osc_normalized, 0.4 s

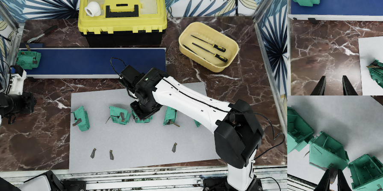R 260 -11 94, 2 3 -100, 56 -83 -1, 14. L 288 393 143, 42 -1 -91, 0 -100 1, 31. Camera -4 6 871, 39 -1 -92, -2 -100 0

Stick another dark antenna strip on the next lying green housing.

[-0.011, -0.007, -0.051, -0.010, 0.020, -0.005, 0.81, 0.000, 0.000, 0.000, 0.000, 0.000, 0.000, 0.33]
